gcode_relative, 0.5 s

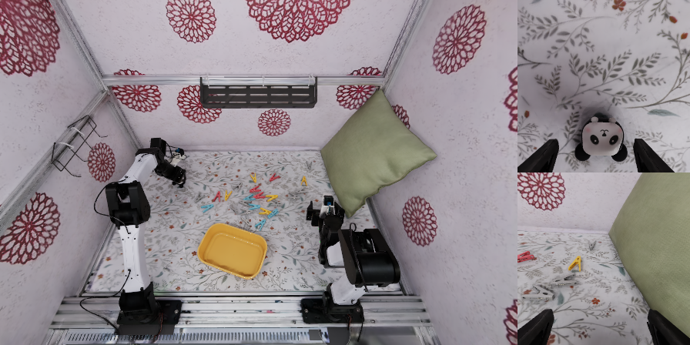R 360 -326 96, 97 -13 -21, -12 -99 8, 87. L 554 328 47, 33 -14 -93, -40 -91 -1, 71. Camera -127 -61 883, 64 0 -77, -1 -100 0

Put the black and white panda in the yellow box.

T2 G91 G1 X-0.3 Y-0.4 Z-2.2 A-0.1 B0.6 C0.2 S49.5
